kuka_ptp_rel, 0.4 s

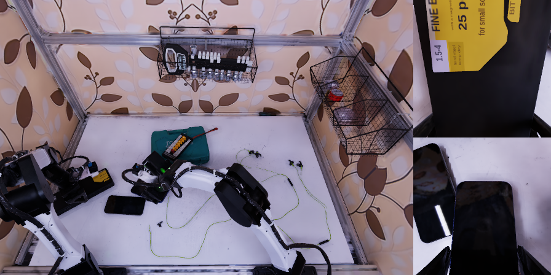R joints 54 130 97 -27 -7 -9, 300 153 43, 18 47 -86, 91 -41 -4, 71. L joints 30 112 72 -53 13 85, 306 438 28, 7 -21 -98, -82 -57 7, 86. Camera -145 -45 895, 64 -1 -77, -1 -100 1

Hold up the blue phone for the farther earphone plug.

R: PTP_REL {A1 -6.08, A2 -9.50, A3 -2.93, A4 -13.59, A5 -6.95, A6 17.46}
R: GRIP(50.0)
L: PTP_REL {A1 -9.54, A2 3.98, A3 5.23, A4 4.43, A5 -3.29, A6 -32.44}
L: GRIP(69.9)
